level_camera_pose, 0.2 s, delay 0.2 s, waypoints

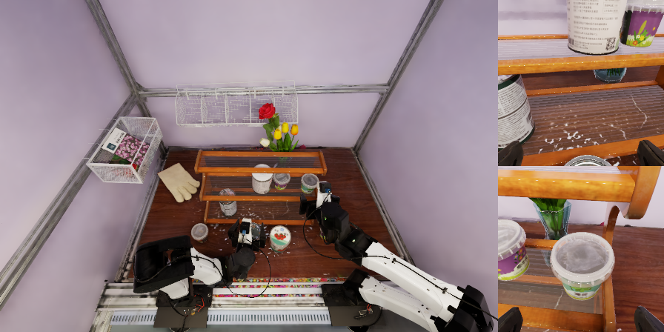R 240 674 418, -7 31 95, 100 0 8, 92. L -4 766 345, 20 13 97, 98 -2 -20, 92. Camera 891, -1 77 64, 100 1 0
R560669354493531595600500508092 L499691336520513597598498480092

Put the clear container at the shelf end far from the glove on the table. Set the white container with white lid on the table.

R560669354492531595600499508093 L501679349534516593594501466093
